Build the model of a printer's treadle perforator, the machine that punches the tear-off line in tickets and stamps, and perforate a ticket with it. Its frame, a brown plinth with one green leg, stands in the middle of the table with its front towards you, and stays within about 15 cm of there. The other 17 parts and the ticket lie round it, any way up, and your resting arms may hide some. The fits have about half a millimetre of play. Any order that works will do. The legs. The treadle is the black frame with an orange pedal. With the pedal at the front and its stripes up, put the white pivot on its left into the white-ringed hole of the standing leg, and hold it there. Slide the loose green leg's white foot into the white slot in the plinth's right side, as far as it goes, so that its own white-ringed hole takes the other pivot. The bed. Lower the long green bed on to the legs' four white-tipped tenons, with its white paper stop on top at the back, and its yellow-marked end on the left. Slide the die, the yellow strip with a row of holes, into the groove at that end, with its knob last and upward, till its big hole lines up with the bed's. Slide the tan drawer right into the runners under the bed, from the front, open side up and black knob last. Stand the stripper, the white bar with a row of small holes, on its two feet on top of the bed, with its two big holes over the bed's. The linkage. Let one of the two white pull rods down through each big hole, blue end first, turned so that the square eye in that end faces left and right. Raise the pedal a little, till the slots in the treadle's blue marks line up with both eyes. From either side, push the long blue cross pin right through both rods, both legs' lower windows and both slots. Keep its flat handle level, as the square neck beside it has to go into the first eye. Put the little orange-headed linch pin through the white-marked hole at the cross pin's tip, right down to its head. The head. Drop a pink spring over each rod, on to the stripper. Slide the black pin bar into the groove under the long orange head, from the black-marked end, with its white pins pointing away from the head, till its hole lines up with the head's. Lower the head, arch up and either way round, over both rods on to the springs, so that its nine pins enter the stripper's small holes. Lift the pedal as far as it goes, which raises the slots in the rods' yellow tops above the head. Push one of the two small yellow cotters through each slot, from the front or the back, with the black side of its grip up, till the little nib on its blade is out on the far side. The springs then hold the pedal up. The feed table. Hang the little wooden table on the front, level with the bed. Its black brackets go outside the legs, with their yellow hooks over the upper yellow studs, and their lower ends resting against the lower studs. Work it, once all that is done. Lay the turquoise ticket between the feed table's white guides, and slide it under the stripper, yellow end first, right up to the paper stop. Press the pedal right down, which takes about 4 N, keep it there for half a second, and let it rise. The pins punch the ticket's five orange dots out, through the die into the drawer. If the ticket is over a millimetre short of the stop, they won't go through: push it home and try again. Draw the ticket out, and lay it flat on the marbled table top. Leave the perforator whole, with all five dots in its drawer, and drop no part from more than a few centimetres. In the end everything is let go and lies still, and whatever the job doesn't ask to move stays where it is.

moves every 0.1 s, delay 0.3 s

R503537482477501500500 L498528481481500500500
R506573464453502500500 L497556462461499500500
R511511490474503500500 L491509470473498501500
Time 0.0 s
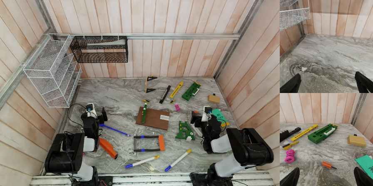C550 R597697378509524597600496492094 L433693380484522596598496517094

R517438523504504501500 L485457486491497502500
R527415521503507502500 L479450476481496499500
R533428505487509503500 L479469457461495495500
R530470456458510508500 L490502413436496488500
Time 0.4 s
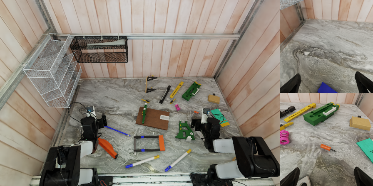C550 R599703374510545589599494491094 L432697373483541590598499519094

R523506417438511513500 L501526375418496481500
R506527377427510518500 L507512376428497481500
R496524348423511521500 L508480385444496482500
R491497359440510519500 L509460406463497487500
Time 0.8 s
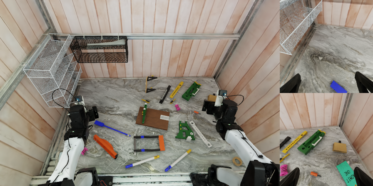C550 R610673380519544588598495481094 L424678368478555581596500527094

R489475377458510515500 L511457428479498491500
R490466408476508511500 L514476446486501494500
R491469441489506506500 L513489460490502495500
R492489467493503505500 L509497475493502496500
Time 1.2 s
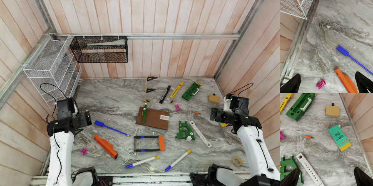C550 R613673355518581555596496474094 L422669346481583552595501533094

R494500482494501504500 L506497485496502497500
R496503489495501503500 L505497491497502498500
R497501493497501502500 L504496494
R498500495498501502500 L503496495
